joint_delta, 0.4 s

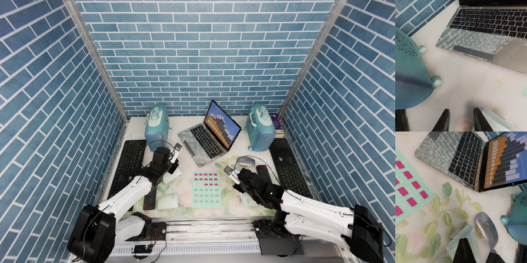R joints 53 54 25 -14 28 -19, 230 -138 124, 77 22 -59, 59 -60 54, 0. L joints -23 66 34 -6 -5 20, 320 184 136, 75 -22 -62, -51 -80 -32, 26. Camera -129 64 884, 64 -1 -77, -2 -100 0

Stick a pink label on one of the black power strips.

R609686632376520527501 L409608678259510575499
